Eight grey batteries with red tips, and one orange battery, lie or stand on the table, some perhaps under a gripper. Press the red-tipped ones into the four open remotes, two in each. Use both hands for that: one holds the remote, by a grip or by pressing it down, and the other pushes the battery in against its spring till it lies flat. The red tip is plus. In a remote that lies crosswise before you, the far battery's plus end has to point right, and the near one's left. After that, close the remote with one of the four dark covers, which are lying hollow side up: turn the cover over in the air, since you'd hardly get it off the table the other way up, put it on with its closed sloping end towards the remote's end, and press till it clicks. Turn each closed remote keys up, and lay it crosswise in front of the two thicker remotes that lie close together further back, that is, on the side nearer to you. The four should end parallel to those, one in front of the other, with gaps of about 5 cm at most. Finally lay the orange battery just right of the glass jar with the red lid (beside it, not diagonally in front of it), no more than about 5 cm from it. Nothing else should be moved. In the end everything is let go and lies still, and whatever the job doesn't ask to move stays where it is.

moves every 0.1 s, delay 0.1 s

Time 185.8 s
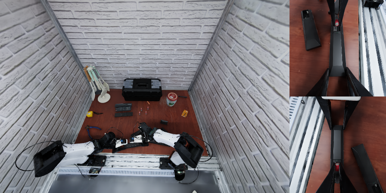C550 R488723311447584494485498599009 L462730308570570509516497401040

hold
R499501498500501500491
R497502497500501501491
R498503497
R498502497
R498501498
R498501498
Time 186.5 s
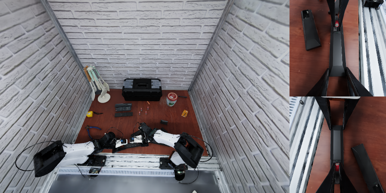C550 R488724311446584495486497599009 L462730308570570509516497401040

R500504497498500499491
R501508496497500498491
R503510496497500497491
R503512496496500496491
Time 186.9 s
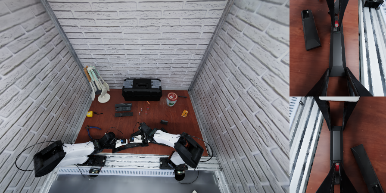C550 R487724311446584495486497599009 L462730308570570509516497401040

R503511496497500496491
R502510496497500497491
R502507497498500498514
R502507497498500498511
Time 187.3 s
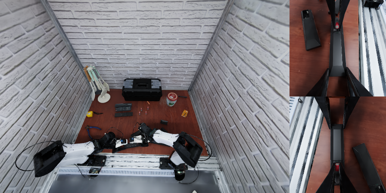C550 R488725311447584494487499599009 L462730308570570509516497401040

R502507497498500498509
R502506497498499498500
R502506497
R501504497
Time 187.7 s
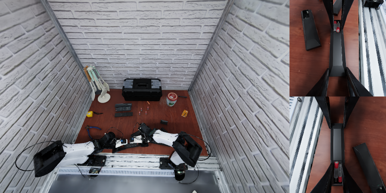C550 R488726311447585493487500599020 L462730308570570509516497401040

R496500497499499502500
R491497498499499504500
R488496498499500505500
R487495498498500506500
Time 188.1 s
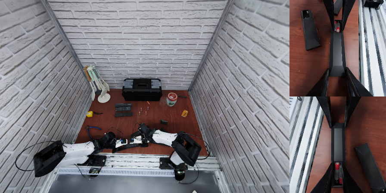C550 R487727310447585493486500599020 L462730308570570509516497401040

R487494498498500506500
R488494498498500505500
R488495498498500504500
R489495498498499503500
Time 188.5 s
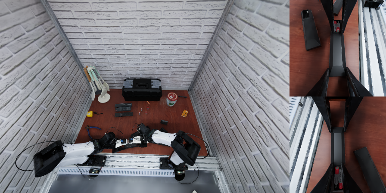C550 R485726310445583493487500599020 L462730308570570509516497401040

R491495499498500503500
R491494501499500503500
R491493502500500504500
R492493502500499504500
